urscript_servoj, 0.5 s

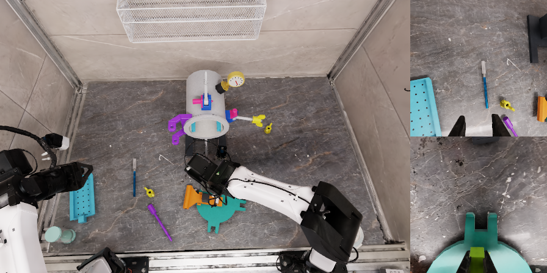R joints 55 109 74 -47 15 63, 257 -23 47, 29 -4 -96, -17 -99 -1, 12. L joints 32 66 62 -63 29 20, 260 364 205, 55 -25 -80, 0 -95 30, 24. Camera 33 30 838, 45 -2 -89, -4 -100 0
servoj([0.9535, 1.9065, 1.2998, -0.8122, 0.2646, 1.0911]) # right
rq_move(221) # right
servoj([0.5628, 1.1522, 1.0808, -1.0978, 0.5119, 0.3458]) # left
rq_move(189) # left

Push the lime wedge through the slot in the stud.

servoj([0.9665, 1.8981, 1.2767, -0.8148, 0.2568, 1.1141]) # right
rq_move(255) # right
